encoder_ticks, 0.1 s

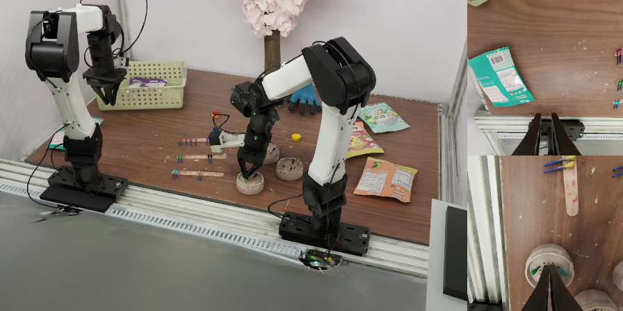R joints 54 84 44 -42 -9 -40, 128 -81 42, -4 21 -98, 100 8 -3, 5. L joints 10 75 61 -74 0 11, 211 343 141, 4 0 -100, 0 -100 0, 15. Camera -916 -390 828, 79 26 -56, 31 -95 0
2668,2999,2554,1570,1948,1595,5,2163,2897,2745,1208,2053,2169,15

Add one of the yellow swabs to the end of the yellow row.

2636,2955,2520,1610,1884,1556,2,2163,2897,2745,1208,2053,2169,16
